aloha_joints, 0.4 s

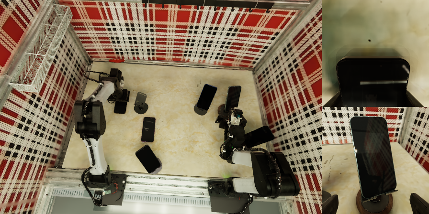R joints 5 90 14 64 16 0, 371 -320 109, 96 -20 -20, -19 -98 6, 94. L joints 0 128 97 -50 0 -1, 463 304 15, 16 -1 -99, 0 -100 1, 74. Camera 5 40 915, 42 2 -91, 6 -100 1
[-0.005, 2.226, 1.687, -0.869, -0.002, -0.011, 0.79, 0.086, 1.579, 0.239, 1.123, 0.288, 0.001, 1.00]

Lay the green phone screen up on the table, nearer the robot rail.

[-0.005, 2.225, 1.683, -0.865, -0.002, -0.011, 1.00, -0.146, 1.437, 0.428, 0.748, -0.159, -0.067, 1.00]
